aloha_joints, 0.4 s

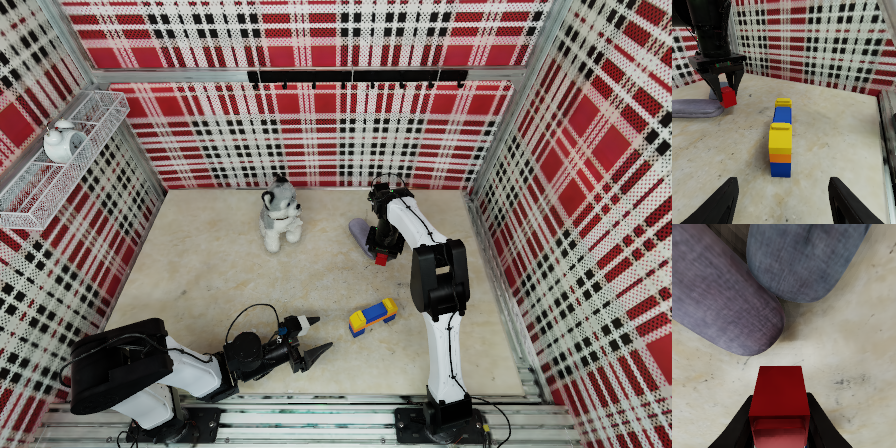R joints 14 127 110 -72 -1 30, 424 -204 69, 1 1 -100, -29 -96 -2, 31. L joints -63 92 13 72 0 1, 173 -32 120, 45 -88 -13, -89 -46 0, 66. Camera -119 -73 887, 63 1 -78, 0 -100 -1
[-1.092, 1.606, 0.224, 1.255, 0.000, 0.012, 0.70, 0.239, 2.217, 1.920, -1.258, -0.011, 0.519, 0.33]

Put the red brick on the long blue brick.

[-1.092, 1.606, 0.224, 1.255, 0.000, 0.012, 0.70, 0.266, 1.972, 1.882, -1.381, -0.006, 0.743, 0.00]
